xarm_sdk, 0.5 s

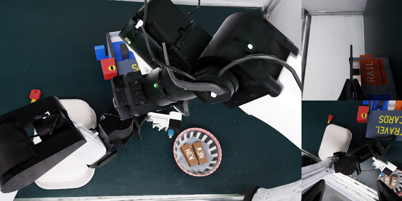R 208 -22 300, 27 35 -90, 36 -90 -24, 80. L 334 -88 117, 80 -60 0, 1 1 -100, 4. Camera 1 2 714, 43 -10 -90, -5 -99 9
right.set_servo_cartesian([207.5, -21.7, 300.2, -164.9, -21.4, 16.0])
right.set_gripper_position(768)
left.set_servo_cartesian([333.7, -88.1, 117.4, -90.0, 0.7, -127.0])
left.set_gripper_position(38)

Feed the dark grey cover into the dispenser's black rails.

right.set_servo_cartesian([207.3, -21.8, 300.2, -165.0, -21.4, 16.0])
left.set_servo_cartesian([344.7, -85.3, 118.3, -89.7, 0.3, -128.9])
left.set_gripper_position(0)
